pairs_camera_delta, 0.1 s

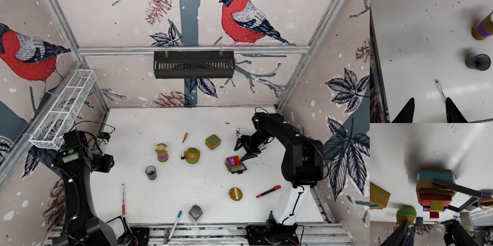R 269 155 896, -49 67 56, 32 73 -60, 55. L -324 168 762, 7 26 96, 99 13 -11, 40. Camera 883, -1 -64 -77

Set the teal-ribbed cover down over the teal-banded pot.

R: position x=-10 y=-25 z=-7 rotation rx=+8.3 ry=-9.5 rz=-16.6 grip=-1 | L: position x=+0 y=+0 z=+0 rotation rx=+0.1 ry=+0.0 rz=+0.0 grip=+1
